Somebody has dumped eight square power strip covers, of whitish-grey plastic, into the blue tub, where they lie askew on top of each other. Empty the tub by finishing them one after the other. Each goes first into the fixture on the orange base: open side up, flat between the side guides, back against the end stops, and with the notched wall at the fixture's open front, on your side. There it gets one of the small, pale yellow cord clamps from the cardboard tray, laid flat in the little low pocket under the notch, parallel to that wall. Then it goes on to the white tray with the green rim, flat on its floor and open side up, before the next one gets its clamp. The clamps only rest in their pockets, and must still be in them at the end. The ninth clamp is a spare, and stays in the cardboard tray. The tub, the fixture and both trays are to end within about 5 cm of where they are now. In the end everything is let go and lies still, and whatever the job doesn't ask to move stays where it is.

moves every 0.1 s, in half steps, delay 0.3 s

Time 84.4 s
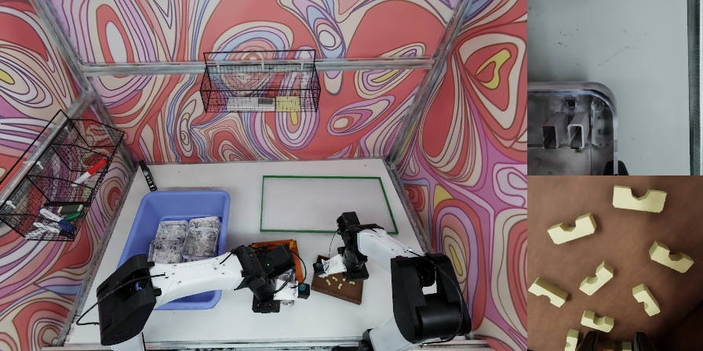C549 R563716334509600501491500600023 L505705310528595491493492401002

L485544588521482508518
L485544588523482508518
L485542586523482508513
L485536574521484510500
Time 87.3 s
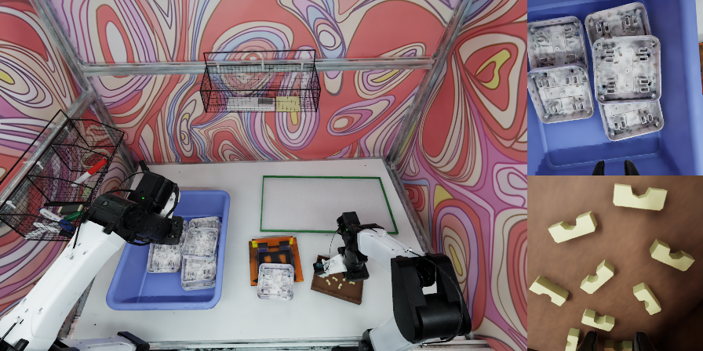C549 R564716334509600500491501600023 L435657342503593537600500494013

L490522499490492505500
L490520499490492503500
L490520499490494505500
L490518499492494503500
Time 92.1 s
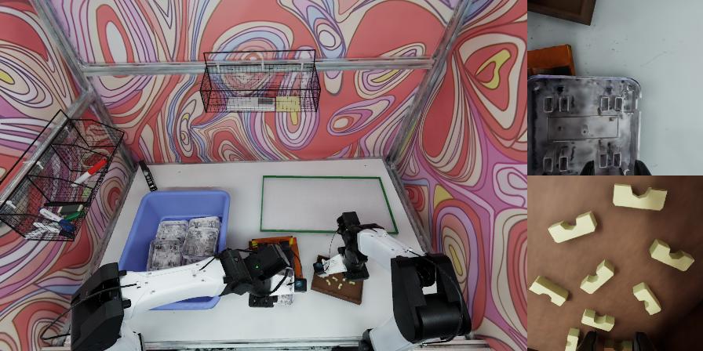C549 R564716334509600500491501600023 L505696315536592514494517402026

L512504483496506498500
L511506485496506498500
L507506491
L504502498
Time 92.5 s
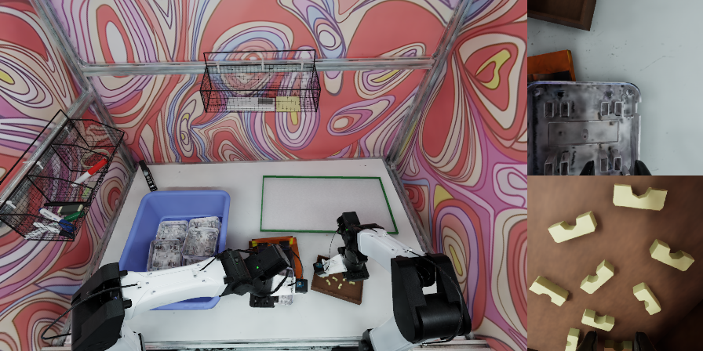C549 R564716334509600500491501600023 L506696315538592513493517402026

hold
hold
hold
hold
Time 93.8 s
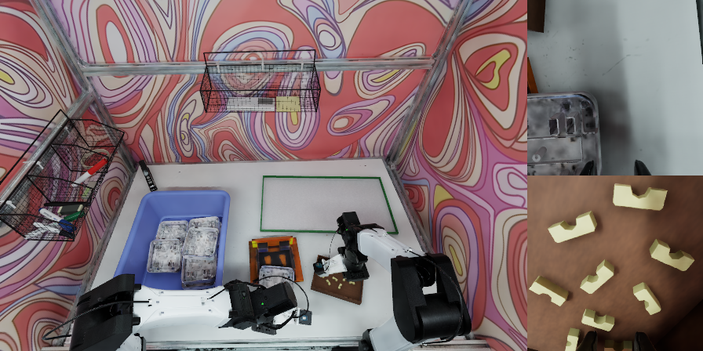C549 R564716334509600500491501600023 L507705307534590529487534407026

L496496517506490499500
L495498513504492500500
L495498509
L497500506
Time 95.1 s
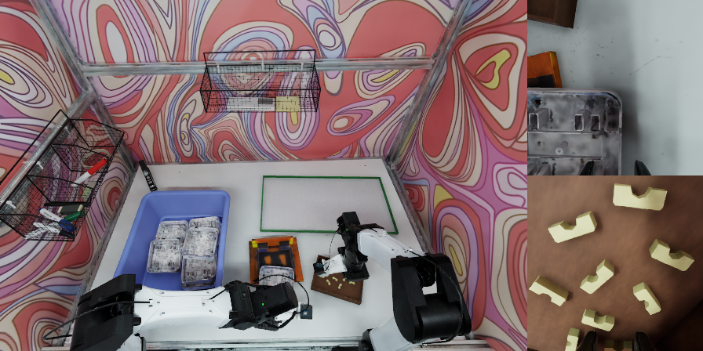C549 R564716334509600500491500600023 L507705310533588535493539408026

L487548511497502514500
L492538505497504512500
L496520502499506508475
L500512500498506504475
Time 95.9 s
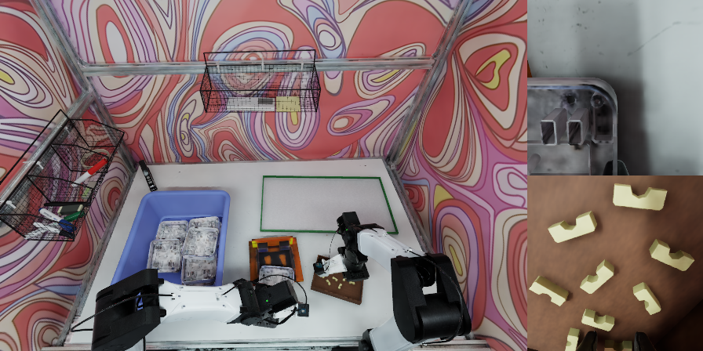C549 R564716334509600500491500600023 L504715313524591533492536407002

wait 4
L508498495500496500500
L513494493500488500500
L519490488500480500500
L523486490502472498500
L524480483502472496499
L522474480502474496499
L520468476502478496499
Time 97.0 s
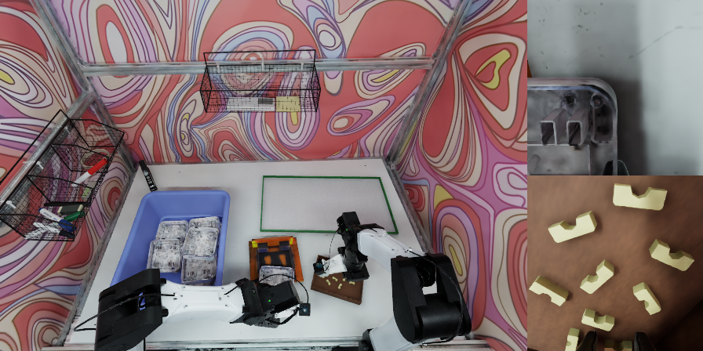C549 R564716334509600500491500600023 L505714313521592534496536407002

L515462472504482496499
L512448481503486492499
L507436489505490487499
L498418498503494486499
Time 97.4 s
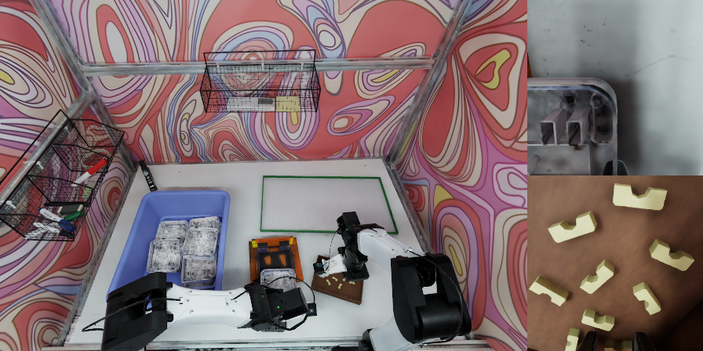C549 R564716334509600500491500600023 L507713310519592535503535407002

L496396500500496484499
L477400530487492495499
L460416556475490511499
L453428589469484515499
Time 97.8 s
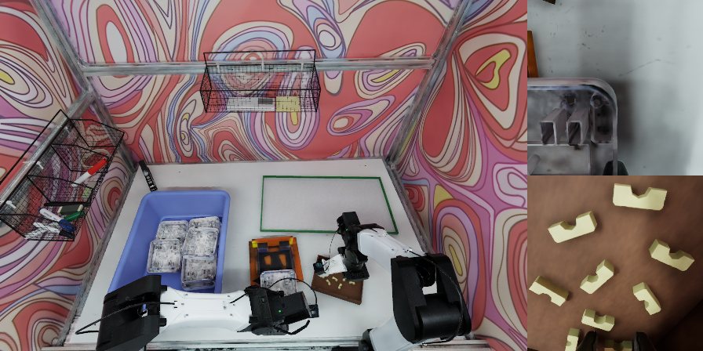C549 R564716334509600500491500600023 L507706308521591536506535407002

L451438593468484517499
L476468565471496515499
L496490539473504509499
L514516497478516504499
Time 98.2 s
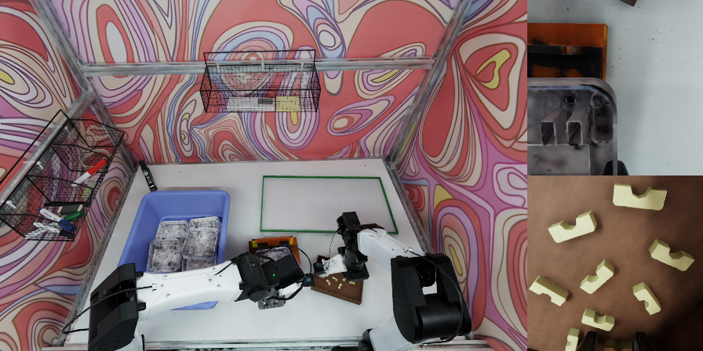C549 R564716334509600500491500600023 L503693324517594529517526405002

L529528469482522500499
L528532455486520499499
L525534453488518501499
L516522462490512501499
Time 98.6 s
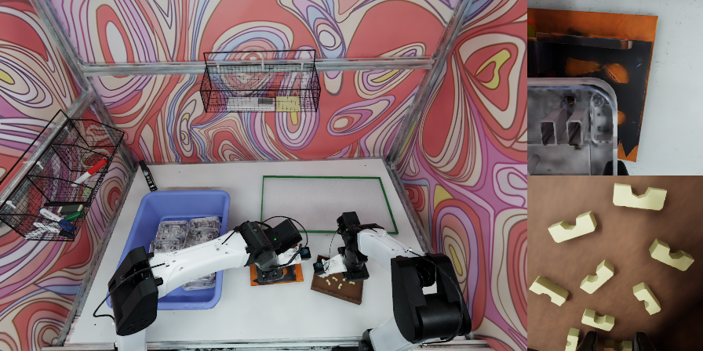C549 R564716334509600500491500600023 L503695331513597520514518403002

L509512473492508501499
L504502481
L504498483
L502498484
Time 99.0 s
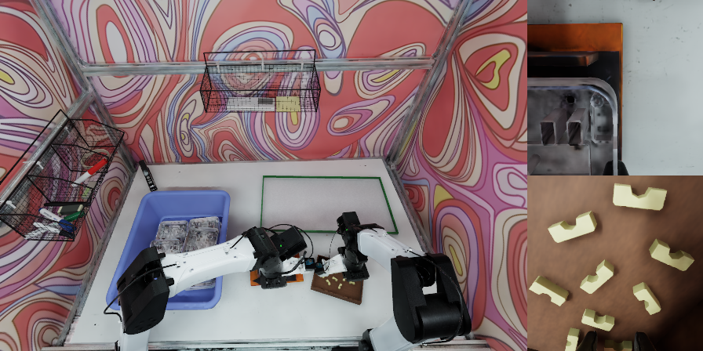C549 R564716334509600500491500600023 L506699328514598515507514401002

L502498484
L502498484
L501498488
L499498492
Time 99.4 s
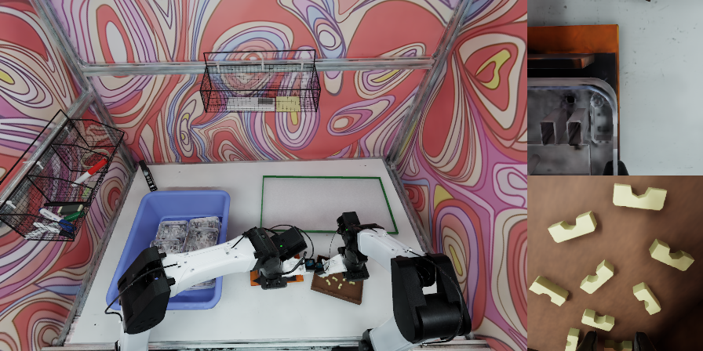C549 R564716334509600500491500600023 L506699327514598514507513401002

L496498496
L496498498
hold
hold
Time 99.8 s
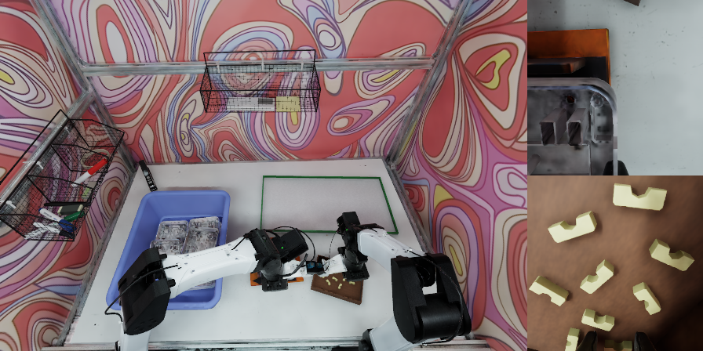C549 R564716334509600500491500600023 L507700326514598513505512401002

hold
hold
hold
L494514501500498502499
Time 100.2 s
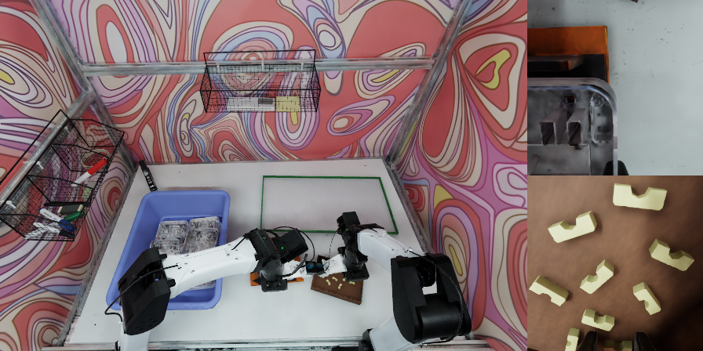C549 R564716334509600500491500600023 L506700325514598513506512401002

L490528501499496506499
L499534506
L513530511502496500499
L534522517503500490499
L550508519506500481499
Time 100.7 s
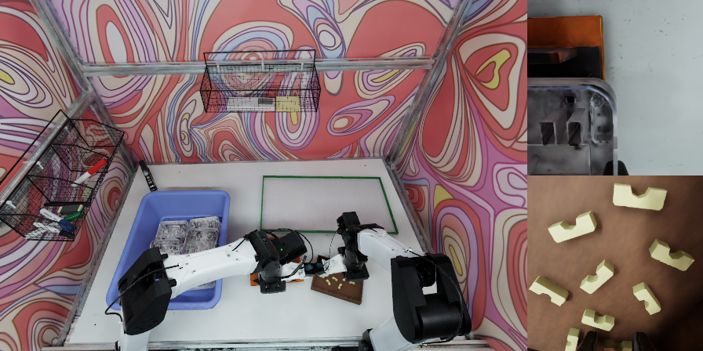C549 R564716334509600500491500600023 L505702325512599511507511401002

L541498526506500475499
L531492531505500469499
L529496527503502466499
L526498521500504464499
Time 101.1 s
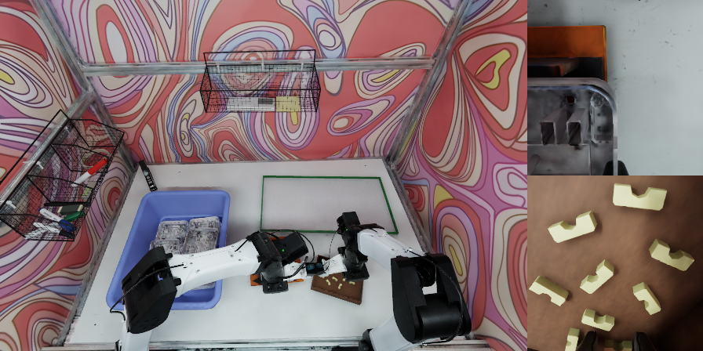C549 R564716334509600500491500600023 L507703325514598512508511401002

L512508521494504477499
L500518518489502487499
L491512529490500497499
L482512536490498503499
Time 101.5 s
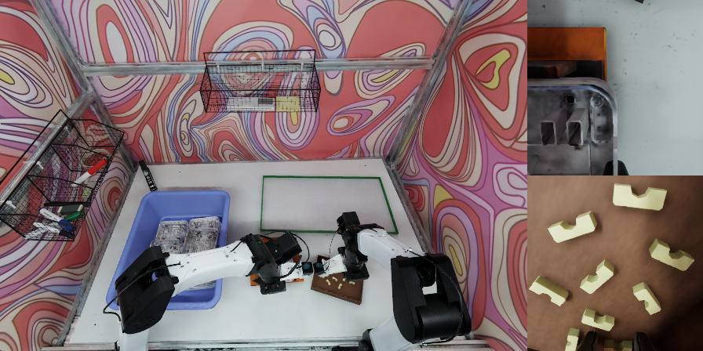C549 R564716334509600500491500600023 L506707326522597509509507401002

L486514538496498504499
L492510541502496504499
L493508529502498504514
L492510523500498504508
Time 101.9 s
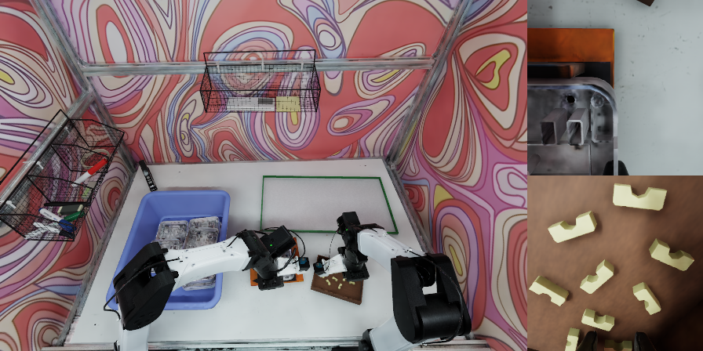C549 R564716334509600500491500600023 L506708329526596504510502401002

L491510513496498504516
L496512500494500505509
L498510502496502504507
L500510504
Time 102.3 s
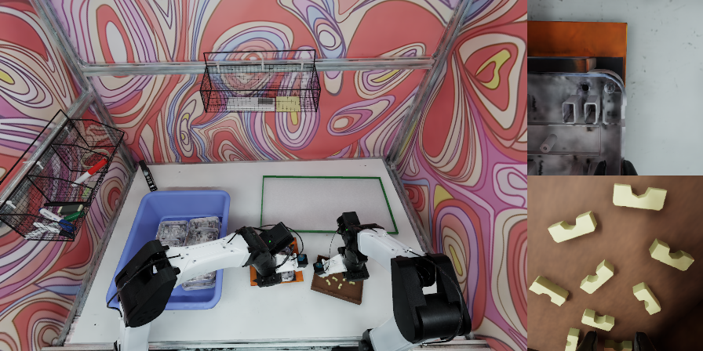C549 R564716334509600500491500600023 L505708330525597504511502401013

L505484508502500496500
L509460511505500489500
L499428514509490487500
L492398517512482483500
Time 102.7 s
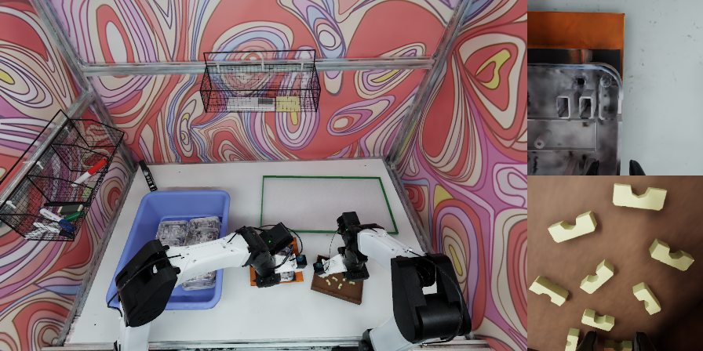C549 R564716334509600500491500600023 L504708329523597503511501401020

L446388522511456487493
L402396526506434495493
L360418526498416504495
L344434526495408507500
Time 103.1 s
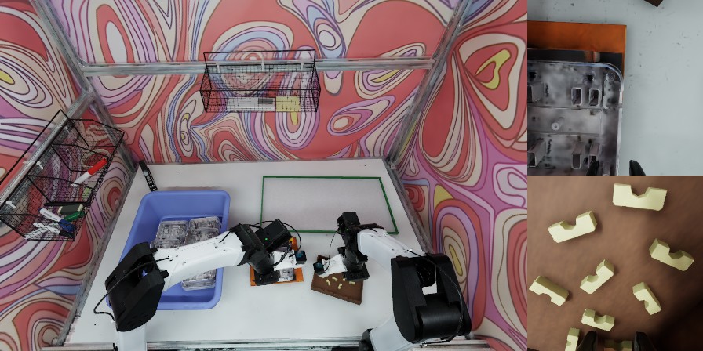C549 R564716334509600500491500600023 L503697330530595509517504402018

L339442520495408509500
L339442516495408509500
L341440516497410506500
L341440514495410507500
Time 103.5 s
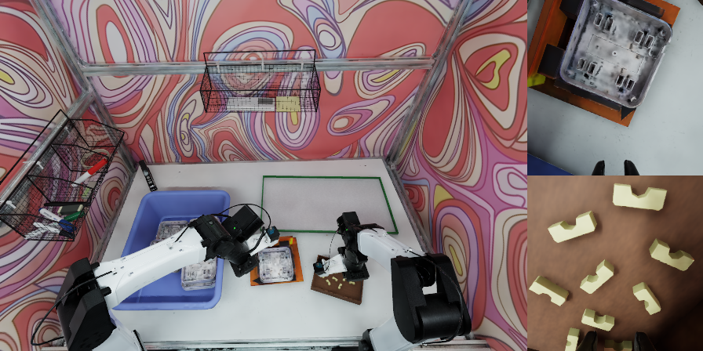C549 R564716334509600500491500600023 L482683333525595520556502417013

L343442514495412507500
L344438512495412507500
L355430519500416504500
L364422522504420502500
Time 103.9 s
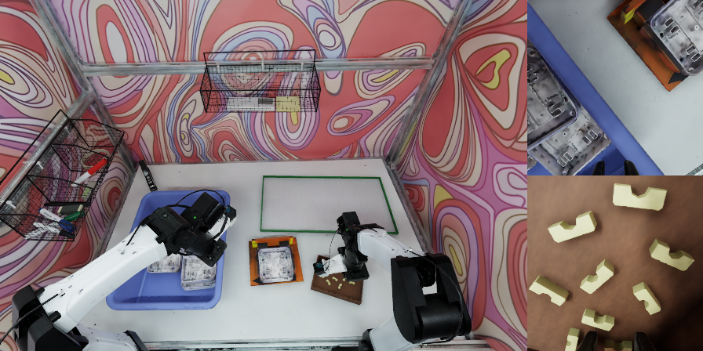C549 R564716334509600500491500600023 L458673336514595527587501451013

L392434525508438499500
L418446526510456499500
L453468517506476501500
L475478511504488504500
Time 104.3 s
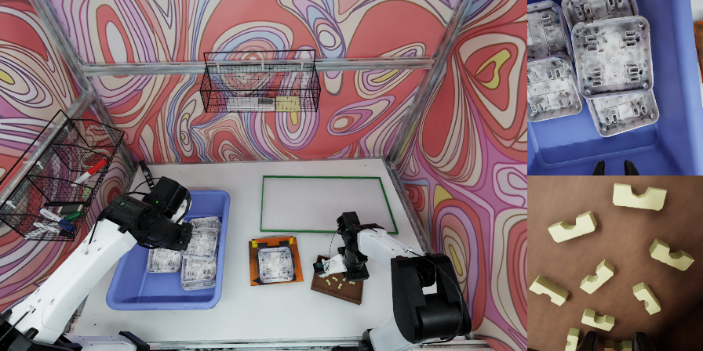C549 R564716334509600500491500600023 L438662341503595530600500491013

L487486507504494504500
L489488507504496504500
L489490509504496504500
L489490509504496504500
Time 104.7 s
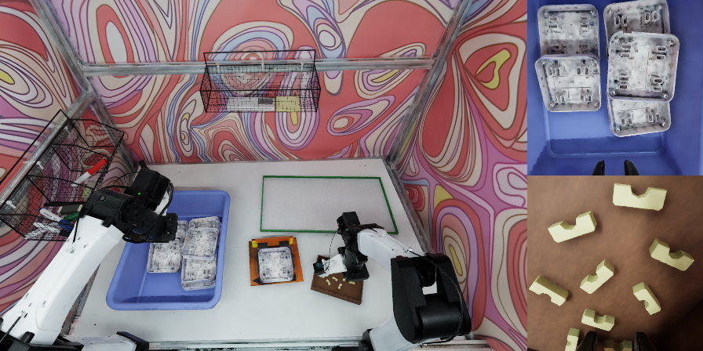C549 R564716334509600500491500600023 L433660342501595531600499499013

L489490509504496504500
L493492507
L494498505
hold
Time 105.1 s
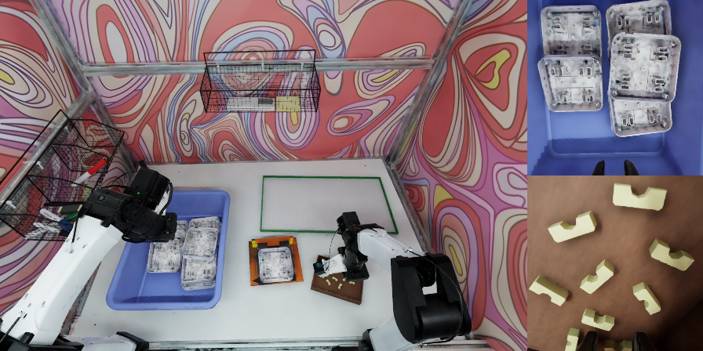C549 R564716334509600500491500600023 L432659342500594533600500501013

hold
hold
hold
hold
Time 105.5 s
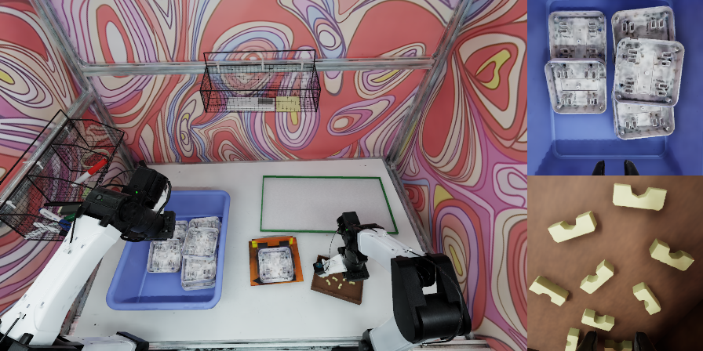C549 R564716334509600500491500600023 L432658343498594534600501502013

R500504498 L505516514495472494514
R500506496496500500500 L511528525491440489514
R500506496496500500492 L520544538486418483508
R500506496496500500492 L529550545484406482500
R500506496496500500490 L535552547486406479500
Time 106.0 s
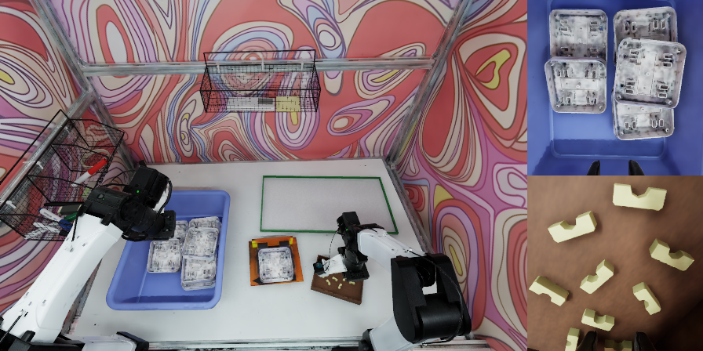C549 R564716334509600500491500600023 L432660344496595531599500512026

R500506498496500500494 L539552548488406477500
R500484502506506499495 L541552548489406475500
R503462506516510500495 L545552552491408473500
R490432505522532500495 L546552556495408470500
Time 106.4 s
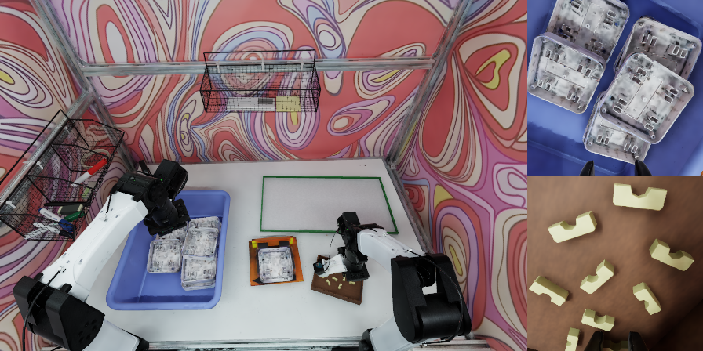C549 R564716334509600500491501600015 L435669353492598518584497555026

R480408502524550500505 L546552556497408468500
R453422497512576499500 L544554554499410468500
R427444491500594500500 L542554556499412468500
R410474485492604503500 L531550545498430476500
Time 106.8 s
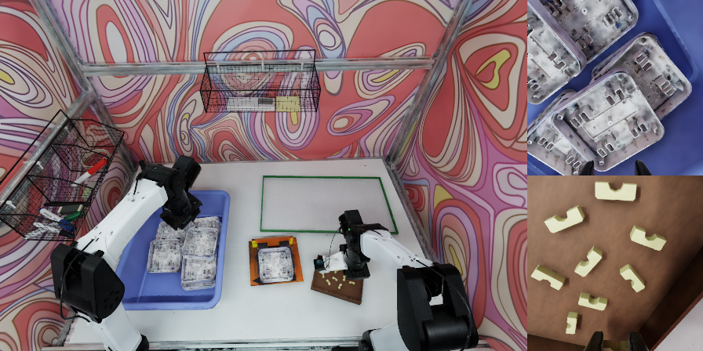C549 R563708335509599509502491600015 L441678362496599513551491586026

R408492483486608505500 L523544532496448482500
R406500481487608507500 L516528516497470488500
R402500486489606509500 L511512505497484490500
R396500488491606511500 L508506499497492494500
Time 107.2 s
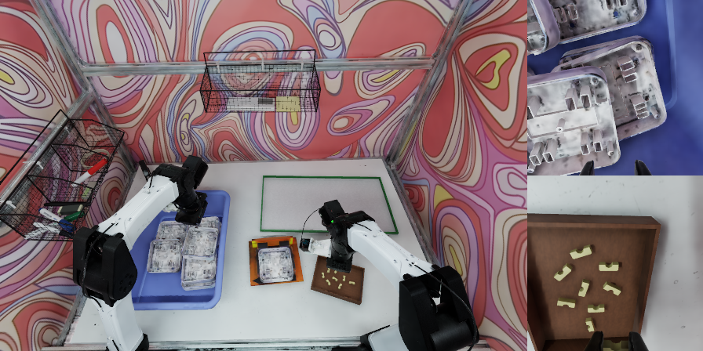C549 R549701336511599505541491591015 L445687369502599511516488598026

R394500489491604513500 L508506495497496494500
R393500491493604515500 L508506495
R391500493493604515500 L507506493
R395502493495596515500 L505506491
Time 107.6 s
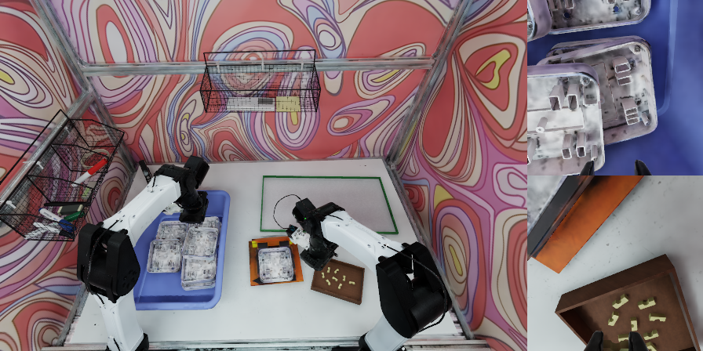C549 R533701336508600497578496563015 L445688371503599513509487599026

R399504494495588515500 L501506492
R423518492495560507500 L501506492
R445530494494536501500 L499506492
R466526497496518500500 L497506494
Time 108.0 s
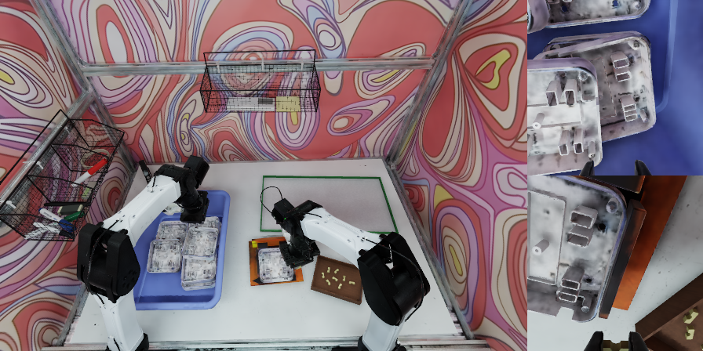C549 R518702335500600493597502523015 L446688371505599512508487599026

R478514500498510502500 L498502496
R482502504502506504500
R484498506503502506500
R484498506
